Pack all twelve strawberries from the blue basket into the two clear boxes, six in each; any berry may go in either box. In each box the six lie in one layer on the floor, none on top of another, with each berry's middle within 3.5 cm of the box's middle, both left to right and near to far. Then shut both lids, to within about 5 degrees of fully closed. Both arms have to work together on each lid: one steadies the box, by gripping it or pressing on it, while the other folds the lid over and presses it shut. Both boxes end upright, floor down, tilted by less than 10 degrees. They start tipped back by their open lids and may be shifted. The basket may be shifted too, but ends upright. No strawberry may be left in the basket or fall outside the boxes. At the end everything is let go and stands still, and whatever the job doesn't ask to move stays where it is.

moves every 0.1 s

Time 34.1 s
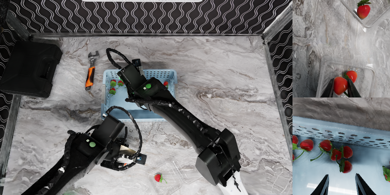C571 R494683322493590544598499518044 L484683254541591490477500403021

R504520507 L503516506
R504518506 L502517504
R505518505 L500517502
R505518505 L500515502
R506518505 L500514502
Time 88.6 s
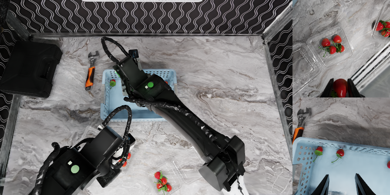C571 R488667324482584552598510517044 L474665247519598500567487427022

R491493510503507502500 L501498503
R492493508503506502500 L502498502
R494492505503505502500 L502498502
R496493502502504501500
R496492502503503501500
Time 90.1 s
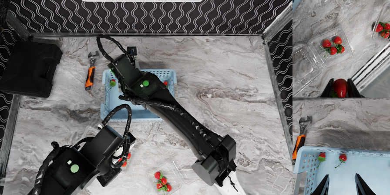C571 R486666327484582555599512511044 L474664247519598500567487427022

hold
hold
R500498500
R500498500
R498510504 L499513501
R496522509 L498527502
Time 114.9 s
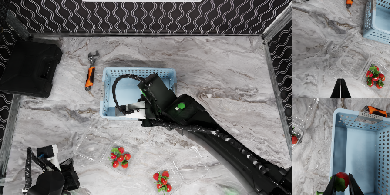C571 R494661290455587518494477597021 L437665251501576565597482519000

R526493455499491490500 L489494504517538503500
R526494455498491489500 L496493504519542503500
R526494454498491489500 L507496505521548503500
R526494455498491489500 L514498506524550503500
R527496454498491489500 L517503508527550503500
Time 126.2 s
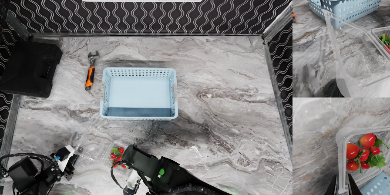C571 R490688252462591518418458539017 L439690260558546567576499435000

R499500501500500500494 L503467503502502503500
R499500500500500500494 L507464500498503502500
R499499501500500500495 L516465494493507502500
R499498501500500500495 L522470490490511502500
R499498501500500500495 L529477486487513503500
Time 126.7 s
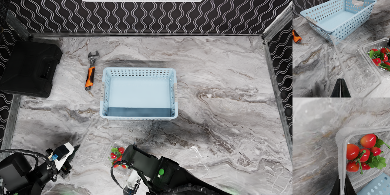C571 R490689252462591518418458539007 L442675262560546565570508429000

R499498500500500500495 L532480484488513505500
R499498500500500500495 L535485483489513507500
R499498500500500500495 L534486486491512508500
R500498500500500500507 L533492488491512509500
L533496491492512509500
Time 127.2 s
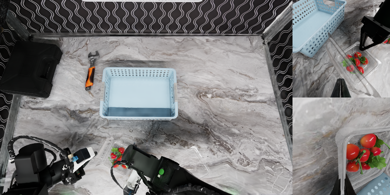C571 R490689252462591518418458539006 L460668255570558540548503412000

L527499494494510509500
L522501498496507508500
R499498501500500500514 L511498503499502506500
R499499501500500500513 L503496507502499503500
R499499501500500500508 L499492510504498501500
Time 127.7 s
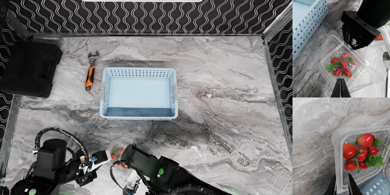C571 R489688253462591518418458539019 L468671251570567526538497407000

L499491510505498501500
R502502499 L499491510505499501500
R502502499 L500491510505499500500
R505494498 L500491509504499500500
R508486496 L500495505503500500500
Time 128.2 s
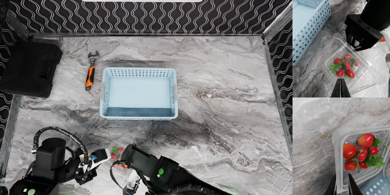C571 R490688252463591518418459540019 L468669253569567529539500408000

R512480494 L500497503
R514472493
R517477491501500502495
R522489489501500501495
R521507489503500505494
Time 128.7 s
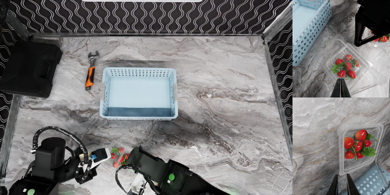C571 R495681250461590519419457539014 L468669254569566530539501408000

R516517492505500510495
R505518498508500516495
R492511505511500521495
R480500511511500521495
R473492514510500519500
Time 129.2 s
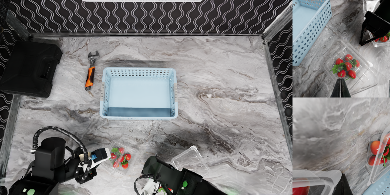C571 R500691247452585523424447537000 L468668254569566530539501408000

R470489516508500515500
R475493513505500510500
R478495511503500506500 L507504498499504501500
R477491512503500506500 L514508497498507503500
R481490510503500505500 L522515495498506503500
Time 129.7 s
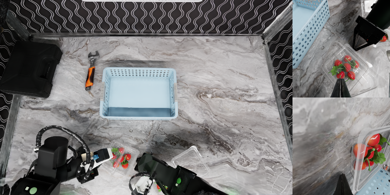C571 R493691251446580526428440535000 L470669253569567526535501406000

R487492507502500504500 L524519494499504502500
R493495504502500503500 L516517496
R494496503502500503500 L511518496499497500500
R495496503501500503500 L510519496499496500500
R495496503501500503500 L511520494498497501500
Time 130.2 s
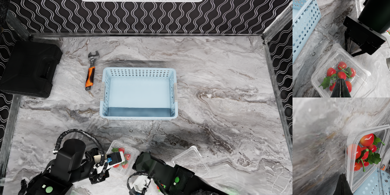C571 R491690252445579526428439534000 L477674251569568524531502405000

R495496503 L508517495498497501500
R495496503 L504516497498497501500
R495496503 L502517496498498501500
R495496502 L501520494497498501500
R496496502 L500518493497499501500
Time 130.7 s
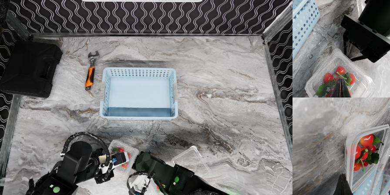C571 R491690252444579527429438534000 L480677252570567526532503405000

R496497502 L499517493497499501500
R497498501 L499517494497499501500
L499515494497499501500
R502503499 L499513494497499501500
R502504499 L499509494
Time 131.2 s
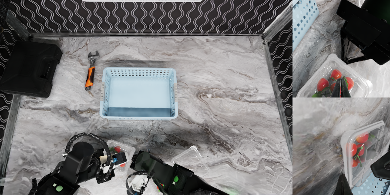C571 R489688253442577527431436533000 L480680252569567526533502406000

R502504499 L499509494
R502503499 L498509493
R502502499 L498510493497500502500
R502502499 L498508494
R502502499 L499505496
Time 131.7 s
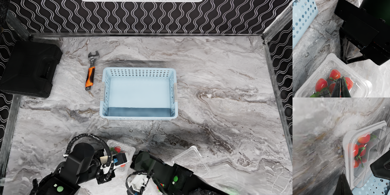C571 R489689253443577527430437534000 L480681251569568526533502406000

R502501499 L498505496
L498505496
L497505496
L497505496
L497505496
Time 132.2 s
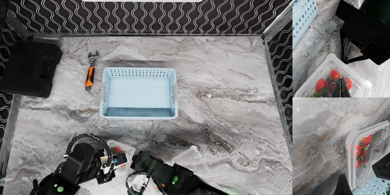C571 R489689253444578527430438534000 L480681251569567526533502406000

L498505496
L498505496
L497505496
L498505497
R507496496 L498505497
R515492493 L498504497
R516477492 L498504497
R514466493 L498504497
R509467495 L498503497
R507465496496499496500 L498503498
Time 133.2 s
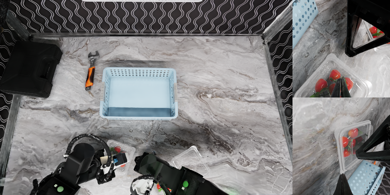C571 R492679251442577527431436533000 L480681251569567526533502406000

R507464496493497494500 L498503498
R507470496493497494500 L498503498
R520478492489497492500 L498503498
R532488487485496489500 L498503498
R544495484484497489500 L498493497502505504500
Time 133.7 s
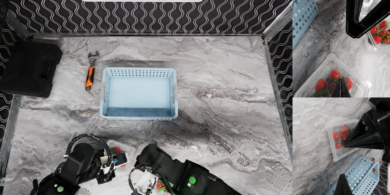C571 R496667252447583519427444539000 L480681251569567526533502406000

R548496483485498491500 L498483497506511507500
R551500479484499493500 L499475496509516510524
R551504478483500494500 L501467498513519510524
R553510477482501494500 L507460501517521508515
R553512475481502495500 L511456504520522506500
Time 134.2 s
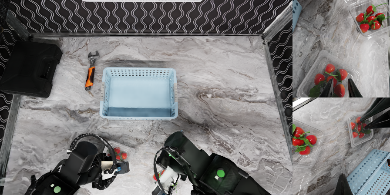C571 R513664251452587508427455552000 L478677246561578515514508401024

R552511475480504496500 L515459503521522505500
R550509475480506498500 L516463502521522505500
R548508474480508500500 L518467499521521504500
R548508473480510501500 L521469499522521503500
R540507474482509502500 L524472497522520502500
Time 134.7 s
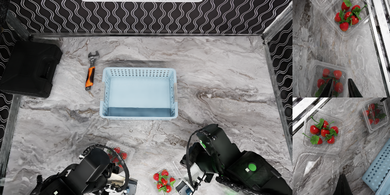C571 R532665249453588499437467571000 L481674239552585509482521404024

R531506475484508503500 L527474496522520502500
R524506476486507503500 L530474495522519501500
R523506477487507503500 L532474496521518500500
R523505479488509504500 L532475495521517500500
R522505480489510504500 L533476494520517499500
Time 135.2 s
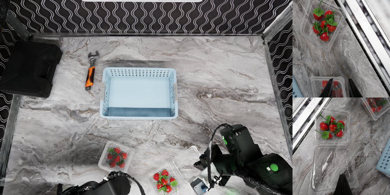C571 R543666246449586498451473583000 L486674229542590509451531419024

R521505480490511504500 L534476492519517499500
R520505480490511504500 L535476490518517498500
R521505481490513505500 L537477490517517498500
R520505481490515506500 L538479491517517498500
R519505481490516507500 L538481498516516498500
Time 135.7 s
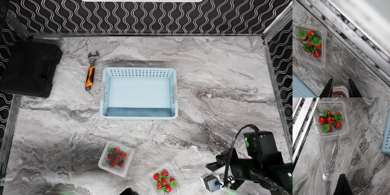C571 R552666246446584504470476592000 L492675221533593513429534439024

R517505481490516508500 L537483504515517497500
R515505483489516510500 L532481508511511494500
R512505484489517511500 L529478507507507491500
R510504485490517513500 L528476506504504488500
R508503485491518513500 L528475505503502487500
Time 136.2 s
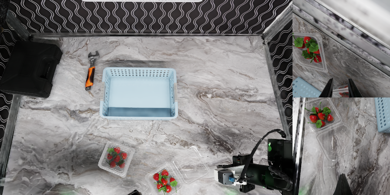C571 R562667245442580516502482598000 L494677221527594519418533454024

R501507491491514517500 L527476504502501487500
R494511496490510521500 L527476503501501487500
R490521498492506521500 L525479503501501488500
R490526499494504519500 L518485502501500491500
R491524500499503515500 L509491501500500494500
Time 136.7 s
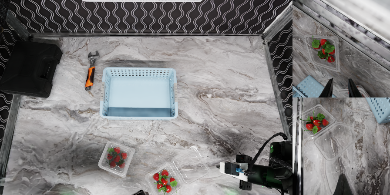C571 R563674245430570516519498598000 L500672222536591520420541456024

R492514501502502510500 L504495501
R493511501503502508500 L501497500
R493511499502502508500
R493513496500503508500
R494511495499502508500
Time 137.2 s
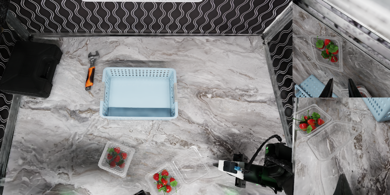C571 R563679246426565519523497597000 L501671222538590521421543456024

R494509495500502507500
R494508495500502507500
R493508494500502507500
R492508494499502507500
R492505494499501506500
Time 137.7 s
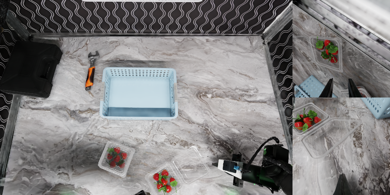C571 R563683247425562522526498597000 L501671222538590520421543456024

R493502493499500506500
R493499493499500505500
R493499492498500505500
R492498492498500505500
R492498492498500505500
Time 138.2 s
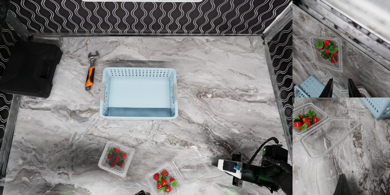C571 R563684247424561522526498596000 L501671222539590520421543456024

R493499492498500504500
R495499494498500503500
R497499496
R498499497
R499499498
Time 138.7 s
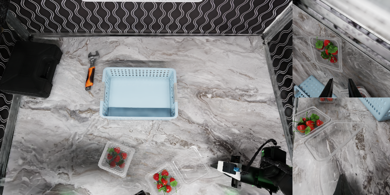C571 R561684246422559522526500596000 L501671222538590520421543456024

hold
hold
hold
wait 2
L503506502
L505512504500499501500
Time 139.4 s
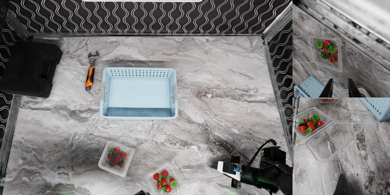C571 R561683245422559521526501596000 L501671222538590520421543456024

L510522507
L514532509500498501500
L515537509
L516536509
L515528508
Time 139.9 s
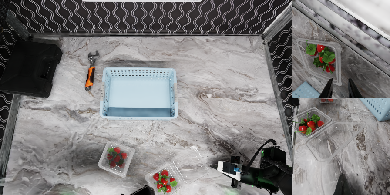C571 R561683245422559521526500596000 L505682225535591520421540453024

L514522507
L512517505
L509516504
L505513502
L501511502
